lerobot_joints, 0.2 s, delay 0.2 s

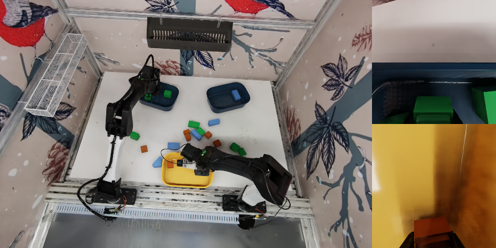R joints 60 87 49 -46 11 -31, 162 -98 36, 21 -2 -98, 98 1 21, 32. L joints -11 145 127 -39 2 6, 609 185 43, 52 -13 -84, -28 -96 -3, 30. Camera -121 -16 978, 48 1 -88, 6 -100 2
{"right_j1.pos": 60.1, "right_j2.pos": 87.0, "right_j3.pos": 48.7, "right_j4.pos": -45.9, "right_j5.pos": 11.1, "right_j6.pos": -31.4, "right_grip.pos": 36, "left_j1.pos": -10.5, "left_j2.pos": 144.8, "left_j3.pos": 126.9, "left_j4.pos": -38.7, "left_j5.pos": 2.4, "left_j6.pos": 5.7, "left_grip.pos": 34}

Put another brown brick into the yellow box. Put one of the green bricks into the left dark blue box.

{"right_j1.pos": 59.4, "right_j2.pos": 87.9, "right_j3.pos": 48.6, "right_j4.pos": -43.9, "right_j5.pos": 10.6, "right_j6.pos": -32.0, "right_grip.pos": 50, "left_j1.pos": -10.3, "left_j2.pos": 145.3, "left_j3.pos": 125.4, "left_j4.pos": -36.0, "left_j5.pos": 2.5, "left_j6.pos": 5.8, "left_grip.pos": 48}
